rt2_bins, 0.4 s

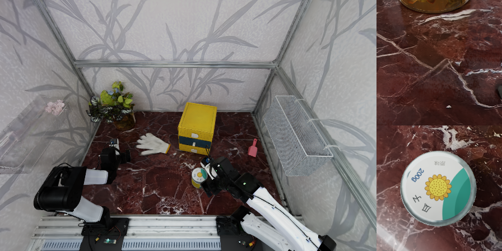R 166 -174 149, 42 33 -85, 63 -78 0, 91. L 370 325 52, 85 14 -51, 14 -99 -4, 91. Camera -122 -65 887, 64 -1 -77, 0 -100 1

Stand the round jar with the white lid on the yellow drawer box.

0 131 132 109 143 109 127 0 128 128 128 128 128 128 0
